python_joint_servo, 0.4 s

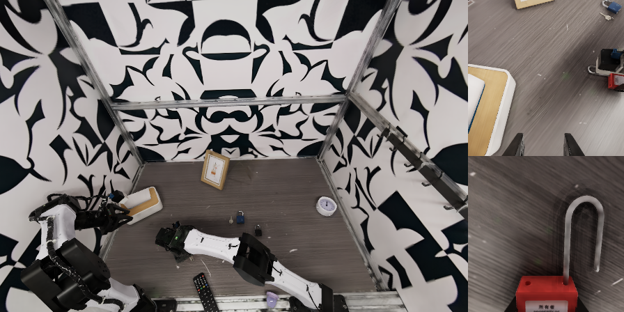R joints 70 148 130 -62 9 39, 207 192 15, 21 11 -97, 50 -87 1, 38. L joints 44 93 80 -79 44 96, 283 408 201, 44 -55 -71, -77 -64 1, 35. Camera -62 -17 877, 70 0 -72, -2 -100 -2
right.servo_j([1.221, 2.578, 2.264, -1.090, 0.163, 0.681])
right.gripper.move(0.038)
left.servo_j([0.764, 1.629, 1.392, -1.384, 0.766, 1.670])
left.gripper.move(0.035)

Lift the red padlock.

right.servo_j([1.235, 2.375, 2.071, -1.008, 0.208, 0.606])
right.gripper.move(0.000)
left.servo_j([0.712, 1.602, 1.365, -1.390, 0.814, 1.671])
left.gripper.move(0.077)
